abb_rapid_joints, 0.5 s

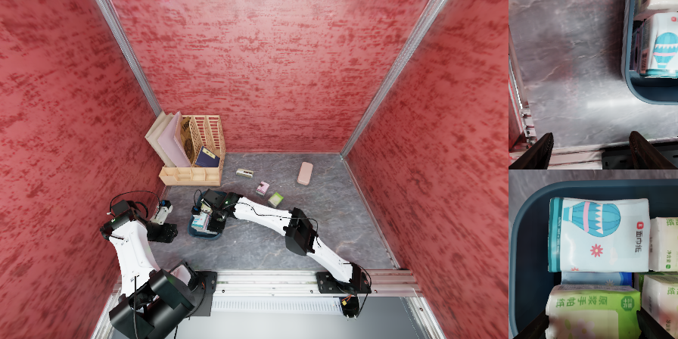R joints 65 145 134 -54 -10 -17, 223 239 70, 2 44 -90, 100 -9 -2, 65. L joints 45 62 50 -69 12 49, 156 410 132, 24 -3 -97, -10 -99 0, 70. Camera -50 58 797, 63 -1 -77, 0 -100 1
T_ROB_R: MoveAbsJ [64.7,144.9,133.9,-53.9,-9.8,-17.3], vmax, fine, tool0;
T_ROB_R: g_MoveTo 65.2;
T_ROB_L: MoveAbsJ [44.7,61.9,50.1,-68.7,11.8,49.2], vmax, fine, tool0;
T_ROB_L: g_MoveTo 70.1;

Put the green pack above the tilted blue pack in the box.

T_ROB_R: MoveAbsJ [64.6,142.6,130.5,-50.3,-9.6,-16.3], vmax, fine, tool0;
T_ROB_R: g_MoveTo 89.8;
T_ROB_L: g_MoveTo 71.4;
